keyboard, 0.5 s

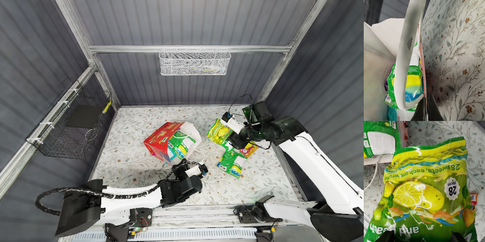R 223 530 330, -31 87 39, 70 -7 71, 51. L 10 650 269, 13 37 92, 39 84 -39, 2. Camera 797, 0 78 63, 100 0 0

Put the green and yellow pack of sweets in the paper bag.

R> a55 r13 s26 k1 q1 l3 x5 L> x2
